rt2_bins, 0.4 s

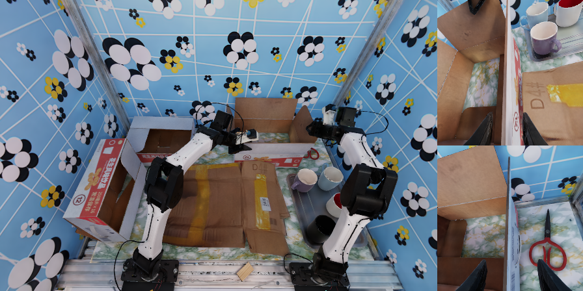R 553 -376 212, 75 16 -64, -1 -97 -26, 55. L 450 -65 209, 19 -82 -54, -94 0 -33, 32. Camera -124 62 886, 64 1 -76, 2 -100 1

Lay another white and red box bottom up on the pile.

0 128 128 128 128 128 128 105 128 128 128 128 128 128 166
